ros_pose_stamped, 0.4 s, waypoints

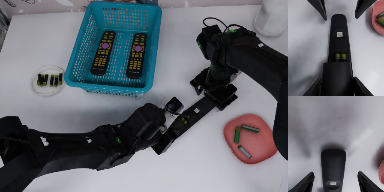R 364 -178 42, -6 1 -100, -74 -67 4, 71. L 277 -58 39, 48 -57 -67, -76 -65 1, 49. Camera 10 -15 724, 47 4 -88, 3 -100 -3
right_pose: {position: {x: 0.3640, y: -0.1782, z: 0.0420}, orientation: {x: 0.914, y: -0.406, z: -0.029, w: 0.007}}
right_gripper: {position: 0.0714}
left_pose: {position: {x: 0.2772, y: -0.0581, z: 0.0387}, orientation: {x: 0.833, y: -0.377, z: 0.366, w: 0.174}}
left_gripper: {position: 0.0495}

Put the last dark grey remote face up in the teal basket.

right_pose: {position: {x: 0.3732, y: -0.1816, z: 0.0532}, orientation: {x: 0.907, y: -0.421, z: -0.005, w: 0.000}}
right_gripper: {position: 0.0721}
left_pose: {position: {x: 0.2754, y: -0.0631, z: 0.0381}, orientation: {x: 0.826, y: -0.386, z: 0.369, w: 0.178}}
left_gripper: {position: 0.0389}
